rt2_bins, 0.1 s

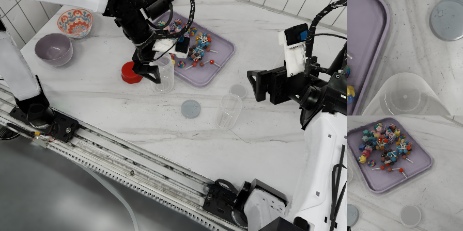R 279 -221 213, 61 61 -51, 70 -71 -2, 93. L 264 51 93, 6 -40 -91, -99 -17 1, 93. Camera -134 -173 681, 41 19 -89, 42 -91 0

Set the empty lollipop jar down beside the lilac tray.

0 128 128 128 128 128 128 0 128 128 132 128 127 128 0
